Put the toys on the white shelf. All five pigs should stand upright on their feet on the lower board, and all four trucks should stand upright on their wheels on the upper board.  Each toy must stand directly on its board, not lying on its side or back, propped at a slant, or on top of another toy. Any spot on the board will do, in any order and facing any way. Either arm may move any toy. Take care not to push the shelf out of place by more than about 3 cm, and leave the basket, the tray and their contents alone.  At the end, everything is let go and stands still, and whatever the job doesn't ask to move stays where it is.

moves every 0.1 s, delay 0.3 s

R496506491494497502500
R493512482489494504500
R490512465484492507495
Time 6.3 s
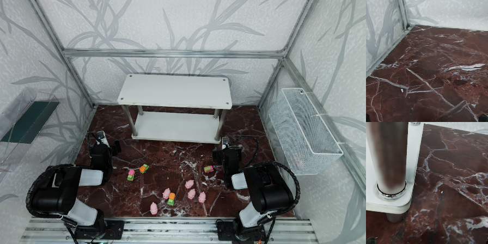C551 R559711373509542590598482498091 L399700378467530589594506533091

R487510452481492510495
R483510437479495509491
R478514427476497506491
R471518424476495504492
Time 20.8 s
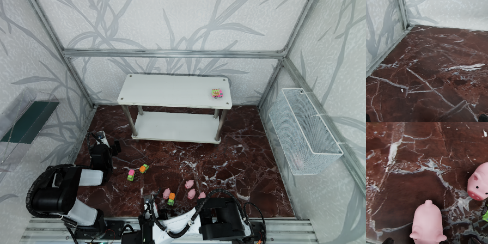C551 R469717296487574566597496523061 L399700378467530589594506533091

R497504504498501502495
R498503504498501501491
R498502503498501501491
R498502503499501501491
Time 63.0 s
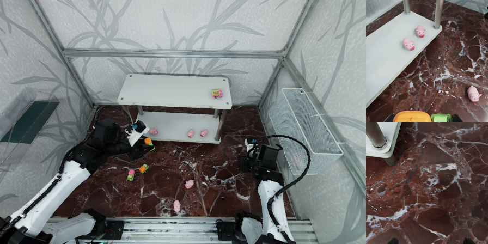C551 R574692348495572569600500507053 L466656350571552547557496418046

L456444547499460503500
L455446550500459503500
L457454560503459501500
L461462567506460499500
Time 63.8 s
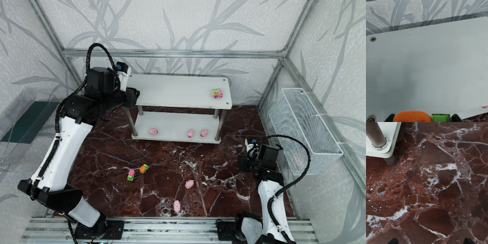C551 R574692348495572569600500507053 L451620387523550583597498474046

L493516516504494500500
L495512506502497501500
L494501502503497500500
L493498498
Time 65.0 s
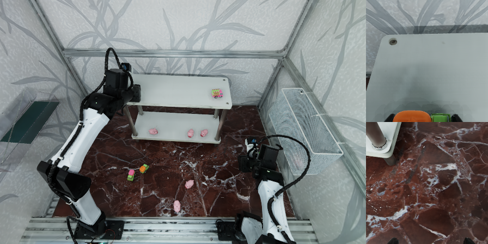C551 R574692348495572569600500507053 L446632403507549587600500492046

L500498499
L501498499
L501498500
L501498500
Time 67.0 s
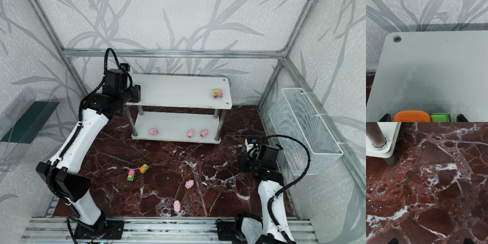C551 R574692348495572569600500507053 L445632402506550586600500493062

L500497501
L498500493497500501500
L496503485494499502500
L498495470491501503500
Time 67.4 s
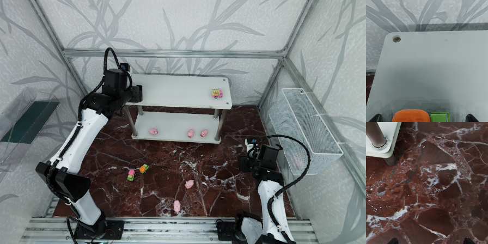C551 R574692348495572569600500507053 L446632402506550586600500493069

L501487457490503502500
L511484441488510502500
L523489430485516501500
L532511425480523503500
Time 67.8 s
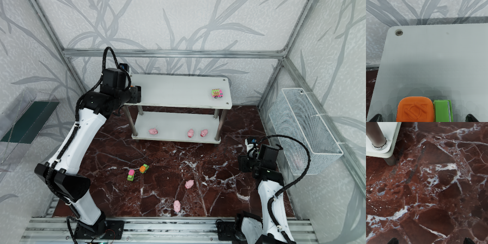C551 R574692348495572569600500507053 L444630398506554584600501492069

L536531426477528505500
L535553431475530508500
L534565436475530510500
L533571440476530513500
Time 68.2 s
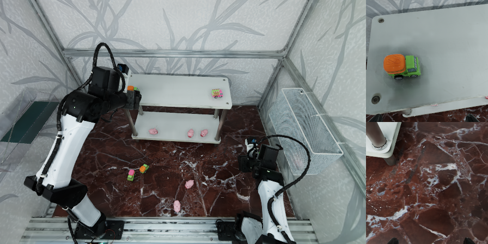C551 R574692348495572569600500507053 L451622378519561577597500476069

L532570443477530514500
L530569445479530515500
L528569445481530516500
L527570445482529518500
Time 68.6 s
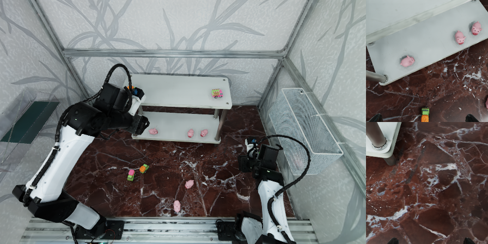C551 R574692348495572569600500507053 L461638358532578554586500449069

L526569446484529519500
L526569447486529521500
L525571448486528522500
L525575448488528524500
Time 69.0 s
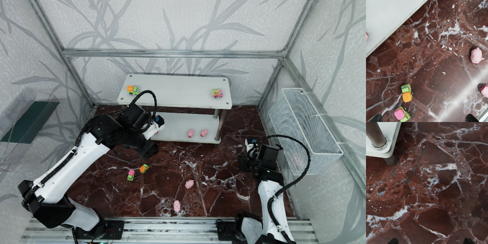C551 R574692348495572569600500507053 L471658341532590529566501425069

L524577449489527526500
L522575449492526526500
L521572451494525526500
L515565458495521523500
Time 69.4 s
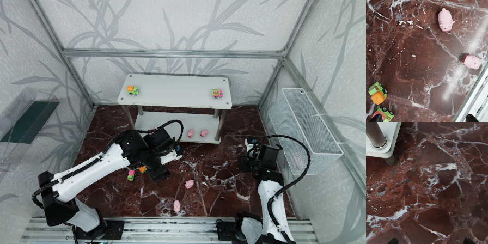C551 R574692348495572569600500507053 L481676323520598509539501408069

L509558465496517520500
L498545477497510517500
L490535484498505515500
L485525491498502513500
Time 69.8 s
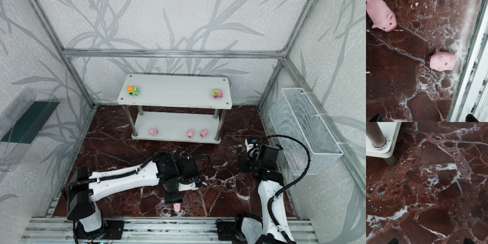C551 R574692348495572569600500507053 L492695307503600500512500401069

L483520494498501511500
L482517495498501511500
L482517495498501511500
L482517495498501511500
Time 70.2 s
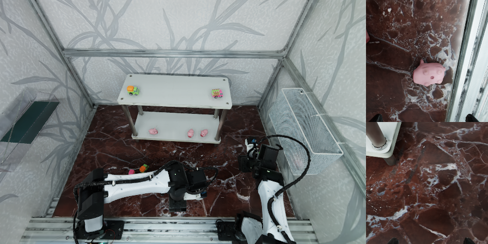C551 R574692348495572569600500507053 L495701303498600500505500400069

L482516495498501511500
L483514495499500510500
L487508496499500507500
L492503497500500504500
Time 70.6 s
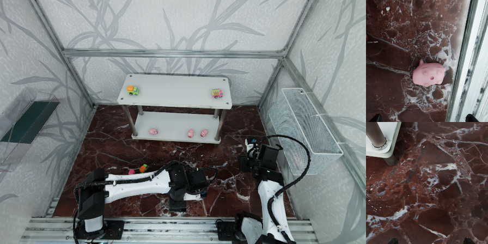C551 R574692348495572569600500507053 L495703303496600499505499400069

L496500499
L498500500
hold
hold
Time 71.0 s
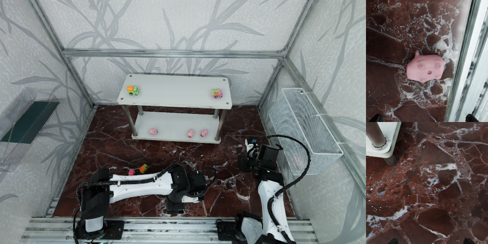C551 R574692348495572569600500507053 L491706302489599498505499400069

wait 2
L496500499500499504495
L492500499499498507495
L493500499499497511494
L498499501499497513500
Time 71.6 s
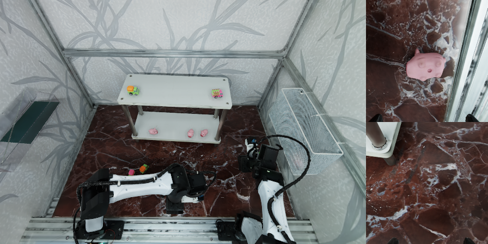C551 R574692348495572569600500507053 L491706302488599499505499400069

L508505503500497510500
L512513503501498507500
L512519502501498503500
L514521502
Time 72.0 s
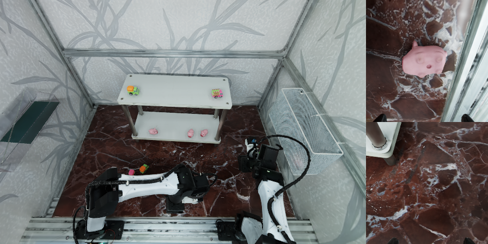C551 R574692348495572569600500507053 L489708302477597497506498400062

L515520503
L516520503501499497500
L514517503501500497500
L511515502
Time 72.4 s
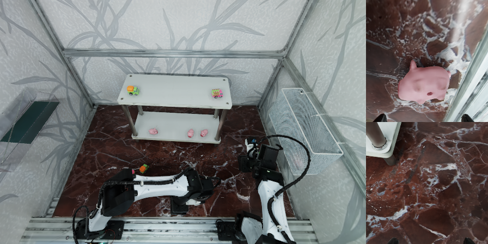C551 R574692348495572569600500507053 L491715302470595496508499400062

L508510501
L506507501500500499500
L503505501500500500495
L503503501500500500495
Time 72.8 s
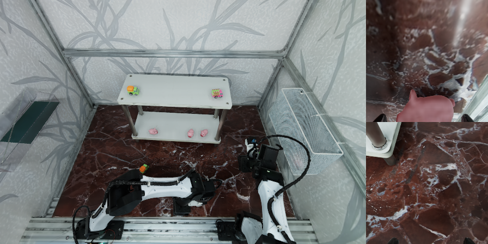C551 R574692348495572569600500507053 L494720302471596497508499400062

L504501501500500499491
L504499501500500498491
L504499501500500498491
L504499501500500499491
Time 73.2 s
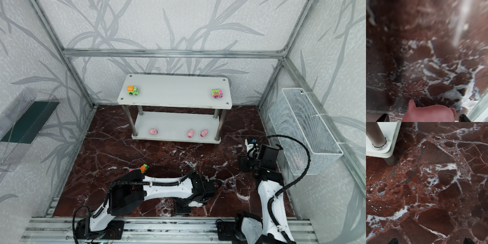C551 R574692348495572569600500507053 L494722302470595497508499400056

L503499501500500499491
L503499501500500499491
L502499500500500499491
L502499500500500499491
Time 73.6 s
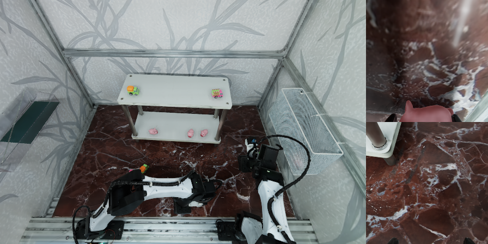C551 R574692348495572569600500507053 L494722302470595497508499400044

L502499500500500499495
L502499500500500499495
L501500500500500500495
L501500500500500500506
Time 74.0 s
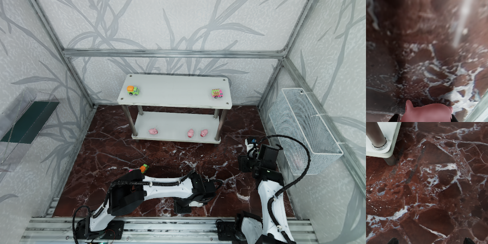C551 R574692348495572569600500507053 L494722302471596497508499400039

hold
hold
hold
hold
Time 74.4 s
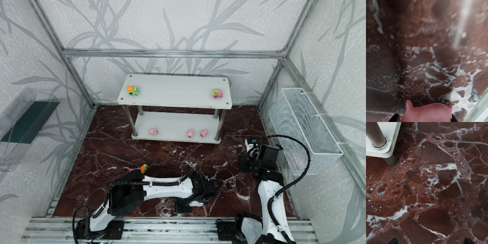C551 R574692348495572569600500507053 L495721302471596497508499400039

L508496502500500493500
L518491504500501486500
L527481511502500469500
L532472518504500453500
L528463525507499441500
L532457532510498433500
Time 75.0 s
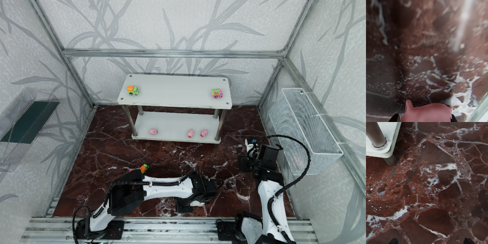C551 R574692348495572569600500507053 L496722302474596497507499400039

L530458533512498431500
L528458532513499432500
L525457530514499434500
L524452530516499435500
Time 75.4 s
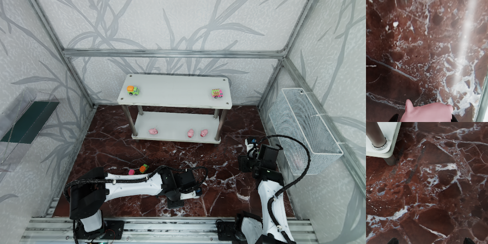C551 R574692348495572569600500507053 L496716308522598501511498401039

L521452527517500440500
L518452525518500444500
L514459521517499452500
L510469518515499459500
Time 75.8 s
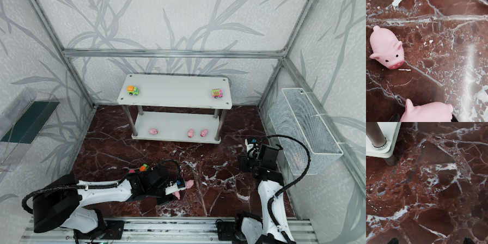C551 R574692348495572569600500507053 L494715313561579508517497402039

L508481514512499469500
L507486512511499476500
L508486509509500483500
L505492506506500490500
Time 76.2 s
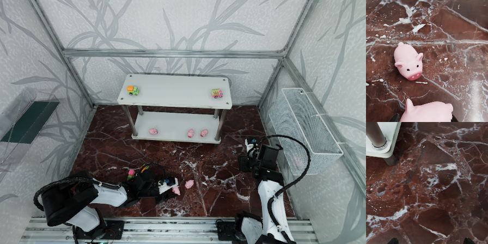C551 R574692348495572569600500507053 L493718318584552516521497402039

L501492503504500493500
L500491502503500495500
L499491501503500496500
L498491501502500496500
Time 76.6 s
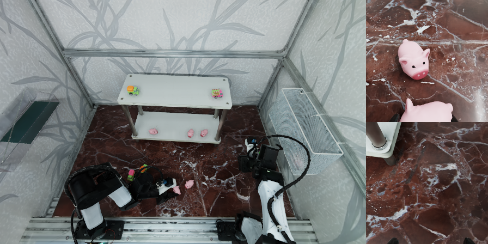C551 R574692348495572569600500507053 L494721320588544518521498402039

L498491501502500496500
L498491501502500496500
L499491501502500496500
L501491501502500496500
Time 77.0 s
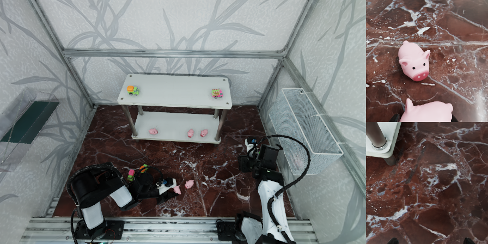C551 R574692348495572569600500507053 L494721320588543518521498402039

L502492501502500497500
L503492501502500497500
L502494501
L502495501
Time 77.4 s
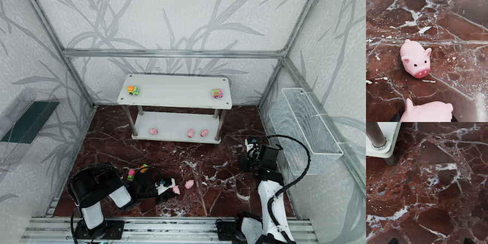C551 R574692348495572569600500507053 L493721320589542519522498402039

L501497500
L501498500
hold
hold
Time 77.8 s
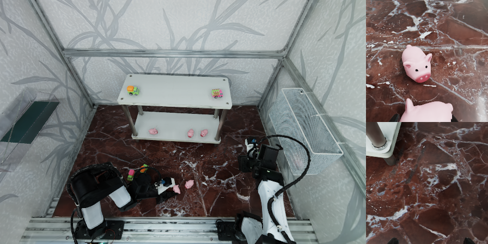C551 R574692348495572569600500507053 L494719321589540520522499402039

hold
L500500500500500500531
L500500500500500500531
L500500500500500500519
hold
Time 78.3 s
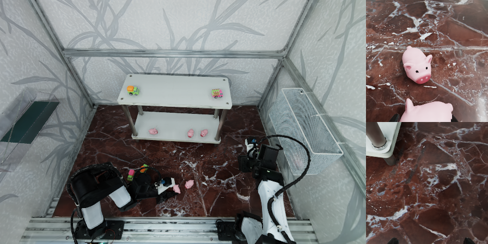C551 R574692348495572569600500507053 L494719321590540520522499402045

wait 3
L493504494497502504500
L485509488494503508500
L473509485492502514500
L464510484490501519500
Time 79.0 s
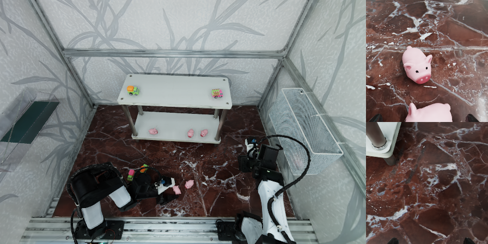C551 R574692348495572569600500507053 L494719321590540520522499402069

L462511486490500526500
L462516485488499533500
L465519486486499541500
L467517489487498546500
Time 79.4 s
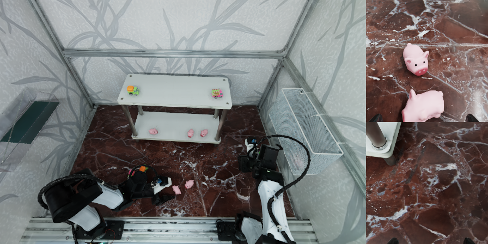C551 R574692348495572569600500507053 L488714319587545518522498402069

L466512489486499552500
L463509487485499556500
L463504488484499560500
L461502487483499563500
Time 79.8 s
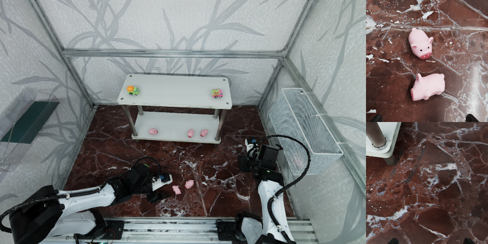C551 R574692348495572569600500507053 L484710319572567516524498403069

L464500487484499562500
L466495488485499560500
L473497491488500552500
L480499493489500544500
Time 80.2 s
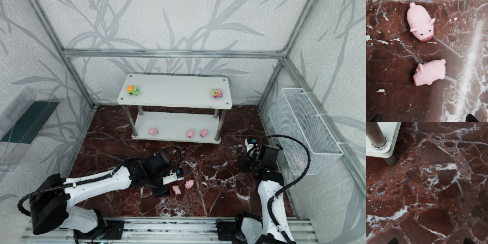C551 R574692348495572569600500507053 L485705320535593508524499403069

L486506494492501531500
L491510496494501521500
L487508495496501515500
L486504495497501512500
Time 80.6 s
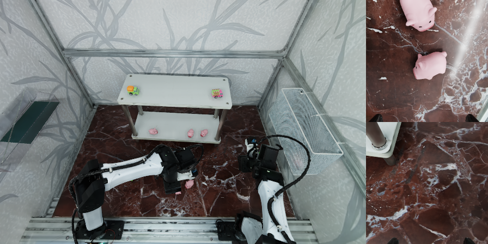C551 R574692348495572569600500507053 L490703321499600499523499403069

L484502494498501511500
L484502494498501511500
L484502494498501510500
L484502495498500510500
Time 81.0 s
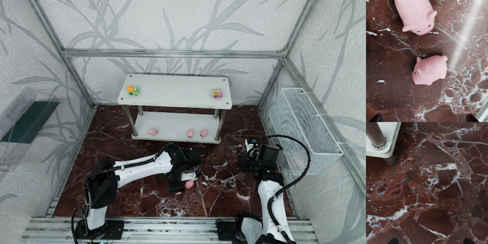C551 R574692348495572569600500507053 L491705321493600497522499403069

L486502495498500509500
L488502496498500508500
L491501496498500505500
L494500497499500503500
